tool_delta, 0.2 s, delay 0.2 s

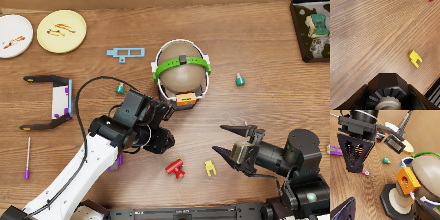R 119 672 158, -86 26 44, 26 -51 82, 55. L -17 764 175, 56 83 7, 76 -47 -45, 36. Camera 888, -3 94 33, 100 3 0

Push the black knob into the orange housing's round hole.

R518473532503511492499 L526542479472513501464
